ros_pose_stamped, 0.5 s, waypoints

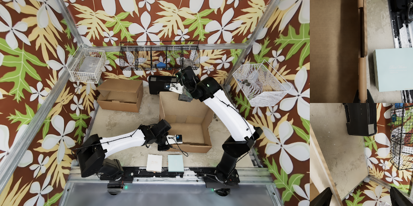R 378 -90 359, 72 -1 -69, 68 -16 72, 79. L 144 -18 110, -3 -58 -82, -100 4 1, 9. Camera -103 47 878, 59 4 -80, 2 -100 -4
right_pose: {position: {x: 0.3776, y: -0.0901, z: 0.3594}, orientation: {x: 0.702, y: 0.593, z: 0.297, w: 0.258}}
right_gripper: {position: 0.0789}
left_pose: {position: {x: 0.1436, y: -0.0175, z: 0.1101}, orientation: {x: 0.663, y: -0.685, z: 0.206, w: 0.222}}
left_gripper: {position: 0.0089}

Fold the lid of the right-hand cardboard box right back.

right_pose: {position: {x: 0.3918, y: -0.0891, z: 0.3559}, orientation: {x: 0.713, y: 0.573, z: 0.314, w: 0.253}}
right_gripper: {position: 0.0798}
left_pose: {position: {x: 0.1437, y: -0.0177, z: 0.1100}, orientation: {x: 0.661, y: -0.687, z: 0.207, w: 0.219}}
left_gripper: {position: 0.0054}
